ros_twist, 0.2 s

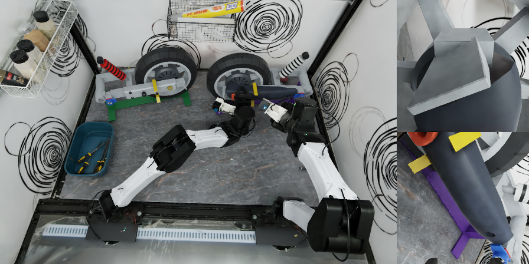R 367 -305 198, 85 4 -52, 48 -46 75, 37. L 478 -171 147, 100 -4 -3, 3 -2 100, 57. Camera -130 -11 886, 49 2 -87, 3 -100 0

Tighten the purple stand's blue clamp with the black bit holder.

right_twist: {linear: {x: -0.063, y: -0.075, z: -0.063}, angular: {x: 0.36, y: 0.09, z: -0.32}}
right_gripper: {position: 0.036}
left_twist: {linear: {x: 0.000, y: 0.000, z: 0.000}, angular: {x: 0.00, y: 0.00, z: 0.00}}
left_gripper: {position: 0.016}
